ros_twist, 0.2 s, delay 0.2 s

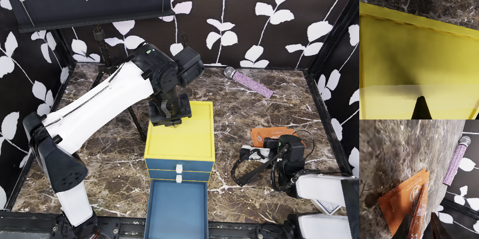R 307 -280 45, 83 0 -56, 56 6 83, 28. L 246 49 237, 13 -13 -98, 17 -97 15, 0. Camera -123 23 777, 58 2 -82, 4 -100 1

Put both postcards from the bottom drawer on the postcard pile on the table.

right_twist: {linear: {x: -0.085, y: -0.007, z: 0.106}, angular: {x: -0.03, y: 0.39, z: -0.02}}
right_gripper: {position: 0.034}
left_twist: {linear: {x: 0.000, y: 0.000, z: 0.000}, angular: {x: 0.00, y: 0.00, z: 0.00}}
left_gripper: {position: 0.000}
